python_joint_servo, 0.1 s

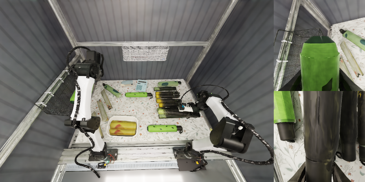R joints -20 88 67 -72 -14 -102, 249 -350 109, 3 26 -97, 99 -13 -1, 41. L joints -5 109 143 -81 -35 13, 426 364 397, 60 53 -60, 15 -81 -57, 53. Camera -53 57 795, 63 -1 -77, -2 -100 -1
right.servo_j([-0.356, 1.532, 1.172, -1.257, -0.245, -1.783])
right.gripper.move(0.041)
left.servo_j([-0.088, 1.902, 2.496, -1.415, -0.605, 0.220])
left.gripper.move(0.053)

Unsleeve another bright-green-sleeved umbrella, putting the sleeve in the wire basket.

right.servo_j([-0.387, 1.596, 1.180, -1.366, -0.237, -1.879])
right.gripper.move(0.000)
left.servo_j([0.027, 1.832, 2.402, -1.270, -0.512, 0.419])
left.gripper.move(0.012)
